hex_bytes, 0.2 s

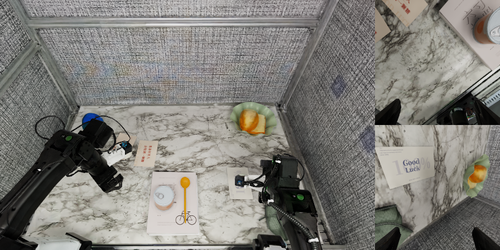R 270 715 351, 6 77 64, 6 -64 77, 92. L -264 684 338, 12 99 11, 70 0 -71, 92. Camera 888, 0 77 64, 100 0 0

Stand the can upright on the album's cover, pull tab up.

done
